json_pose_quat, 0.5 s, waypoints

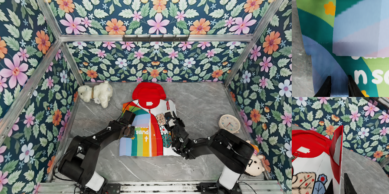R 371 -83 141, 100 2 -7, 5 -89 45, 13. L 305 184 33, 36 -3 -93, -9 -100 0, 27. Camera -94 77 902, 61 -1 -79, -1 -100 0
{"right": {"position": [0.371, -0.083, 0.141], "rotation": [0.150, 0.711, 0.176, 0.664], "gripper": 0.013}, "left": {"position": [0.305, 0.184, 0.033], "rotation": [0.007, 0.982, -0.046, 0.183], "gripper": 0.027}}

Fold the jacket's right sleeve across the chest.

{"right": {"position": [0.369, -0.058, 0.096], "rotation": [0.317, 0.666, 0.366, 0.568], "gripper": 0.010}, "left": {"position": [0.303, 0.185, 0.033], "rotation": [0.006, 0.983, -0.049, 0.179], "gripper": 0.000}}
